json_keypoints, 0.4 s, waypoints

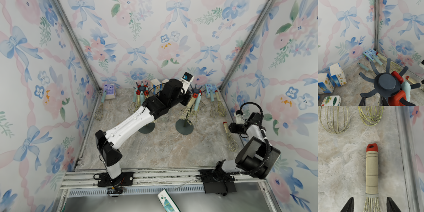R 278 -472 104, 52 -6 -85, -12 -99 0, 39. L 339 -105 419, 67 -69 -28, -71 -70 2, 18. Camera -130 79 913, 60 -5 -80, -4 -100 3
{"right": {"points": [215.5, -464.3, 206.2, 281.1, -442.8, 103.8, 274.3, -501.1, 104.0]}, "left": {"points": [258.5, -22.2, 452.8, 325.2, -118.0, 419.2, 352.6, -91.1, 418.6]}}

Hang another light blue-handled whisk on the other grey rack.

{"right": {"points": [212.1, -465.4, 201.4, 274.6, -441.3, 97.4, 267.6, -501.0, 96.8]}, "left": {"points": [263.2, -23.8, 446.3, 328.6, -119.4, 409.3, 356.3, -92.5, 409.1]}}
